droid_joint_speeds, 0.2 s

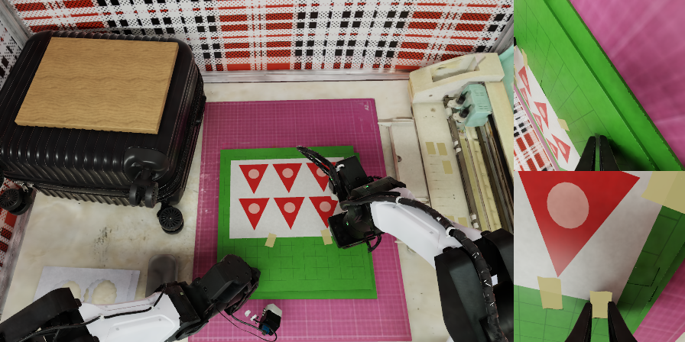R joints 23 105 63 -44 0 4, 304 -176 23, 6 2 -100, 32 -95 0, 17. L joints -54 92 28 15 -6 84, 221 29 22, 47 -47 -75, -52 54 -66, 3. Camera 9 -13 902, 46 4 -89, 1 -100 -4

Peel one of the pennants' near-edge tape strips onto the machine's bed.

[-0.09, -0.39, 0.17, -0.39, -0.01, -0.06, 0.97, -0.02, 0.00, -0.01, 0.03, -0.03, 0.00, 0.97]
